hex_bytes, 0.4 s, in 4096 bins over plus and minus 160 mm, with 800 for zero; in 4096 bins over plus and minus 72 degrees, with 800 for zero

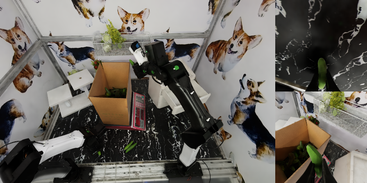R -13 403 509, -53 47 71, 76 -10 64, 14. L -251 841 237, 1 100 0, 77 -1 63, 15. Camera 854, 0 76 65, 100 1 0

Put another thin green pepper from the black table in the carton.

7B0474ABD8DE7F678DE18800800800800800805E3F
